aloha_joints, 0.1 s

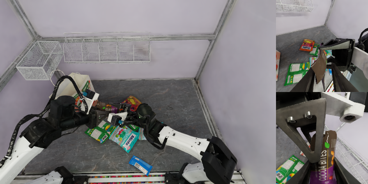R joints 49 79 49 33 -19 -44, 253 67 316, 38 92 5, 65 -30 70, 51. L joints -36 57 69 -43 12 -11, 230 92 330, 55 -67 -50, -63 -72 27, 39. Camera -112 -59 881, 64 -1 -77, -2 -100 0
[-0.633, 0.999, 1.213, -0.746, 0.218, -0.188, 0.40, 0.859, 1.386, 0.857, 0.577, -0.328, -0.762, 0.52]

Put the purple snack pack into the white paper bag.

[-0.636, 1.004, 1.213, -0.728, 0.208, -0.191, 0.34, 0.859, 1.385, 0.857, 0.577, -0.328, -0.762, 0.49]
